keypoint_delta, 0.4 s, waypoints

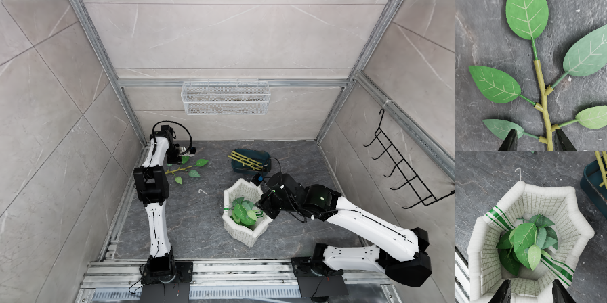R 132 652 315, -45 80 40, 66 0 75, 37. L -263 807 633, 14 96 23, 16 21 -97, 33. Camera 902, 1 76 65, 100 -1 0

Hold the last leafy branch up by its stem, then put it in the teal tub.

R501500501497500494502501501 L445505482512498485510503494
